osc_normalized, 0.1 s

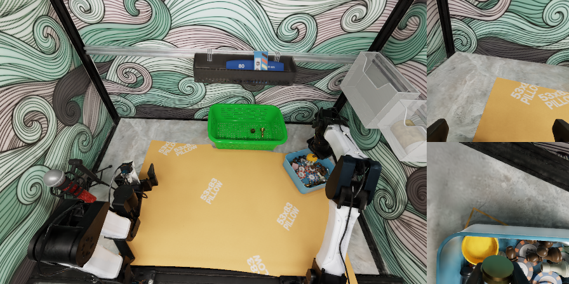R 493 -440 71, 16 -33 -93, -91 -40 -2, 24. L 358 317 120, 98 14 -12, 15 -99 8, 94. Camera -58 18 814, 63 2 -78, 4 -100 1

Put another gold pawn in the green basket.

[0.001, -0.003, -0.003, 0.000, 0.000, 0.000, 1.00, 0.000, 0.000, 0.000, 0.000, 0.000, 0.000, -1.00]
